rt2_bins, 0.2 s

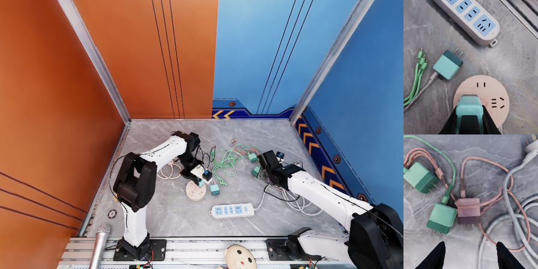R 284 -266 79, 44 -26 -86, -49 -87 1, 61. L 256 71 89, -36 -38 -85, -75 66 2, 25. Camera -57 57 793, 65 0 -76, 0 -100 0

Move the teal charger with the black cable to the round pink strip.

0 128 128 128 128 128 128 87 128 128 124 128 128 128 255
